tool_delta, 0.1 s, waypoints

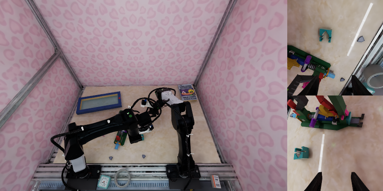R 12 797 474, -66 71 -24, -5 27 96, 48. L -67 731 278, 1 100 3, 31 3 -95, 55. Camera 884, -1 77 64, 100 2 0

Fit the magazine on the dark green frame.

R500500500500499500501 L511491525499495505501
